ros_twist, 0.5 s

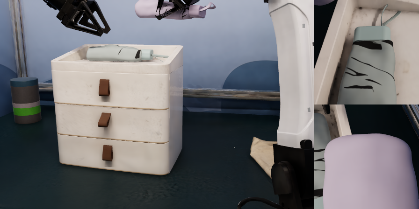R 383 -45 341, 37 65 -67, 93 -32 21, 47. L 347 101 302, 13 -77 -63, -99 -11 -7, 67. Camera -396 -180 314, 95 19 -24, 20 -98 0

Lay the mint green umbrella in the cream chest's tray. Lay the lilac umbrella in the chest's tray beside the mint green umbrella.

right_twist: {linear: {x: -0.044, y: 0.036, z: -0.003}, angular: {x: -0.01, y: 0.07, z: 0.13}}
right_gripper: {position: 0.018}
left_twist: {linear: {x: -0.023, y: 0.134, z: 0.012}, angular: {x: 0.00, y: -0.01, z: 0.38}}
left_gripper: {position: 0.067}
